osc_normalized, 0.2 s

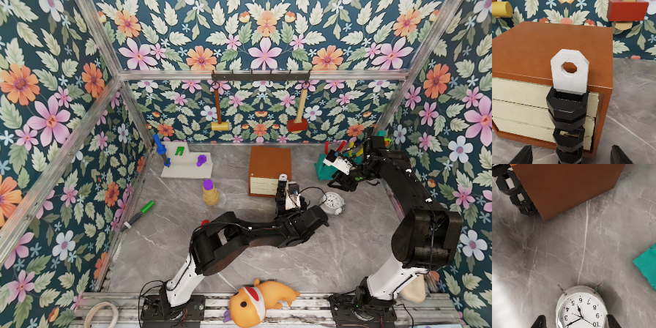R 386 -257 177, 31 48 -82, 85 -53 0, 39. L 351 -80 138, 96 12 -24, 12 -99 -1, 55. Camera -119 66 889, 64 1 -77, 0 -100 -1

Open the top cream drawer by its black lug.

[0.000, 0.000, 0.000, 0.000, 0.000, 0.000, 0.15, 0.057, 0.012, -0.009, -0.001, -0.001, 0.006, -0.21]
